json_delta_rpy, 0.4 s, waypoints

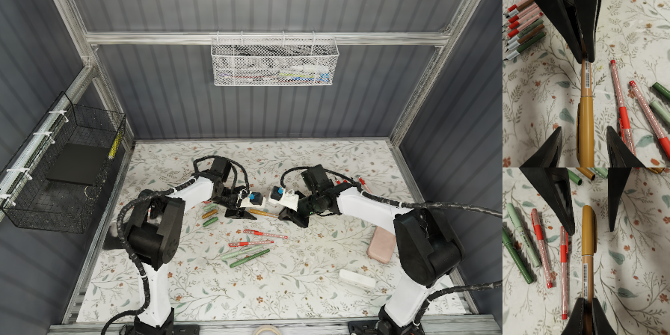R 329 -45 78, 15 63 -76, 97 -25 -1, 10. L 354 45 72, -3 -75 -66, -94 24 -23, 46. Camera -134 61 877, 64 -1 -77, -2 -100 -1

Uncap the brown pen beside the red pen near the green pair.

{"right": {"position": {"x": -1.1, "y": -3.1, "z": -1.6}, "rotation": {"roll": -0.8, "pitch": 0.0, "yaw": -0.4}, "grip": 0.00}, "left": {"position": {"x": 0.9, "y": 2.8, "z": 0.6}, "rotation": {"roll": 0.4, "pitch": 0.0, "yaw": 0.4}, "grip": 0.00}}
